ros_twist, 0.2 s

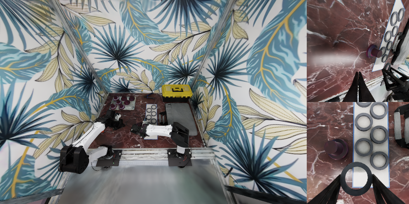R 186 1 74, 45 -1 -89, -1 -100 0, 65. L 223 204 99, 22 -45 -86, 21 -84 49, 0. Camera -110 -56 888, 62 -2 -79, -2 -100 2

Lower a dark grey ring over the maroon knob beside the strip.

right_twist: {linear: {x: 0.097, y: 0.106, z: 0.027}, angular: {x: 0.06, y: -0.02, z: 0.30}}
right_gripper: {position: 0.024}
left_twist: {linear: {x: 0.000, y: 0.000, z: 0.000}, angular: {x: 0.00, y: 0.00, z: 0.00}}
left_gripper: {position: 0.000}
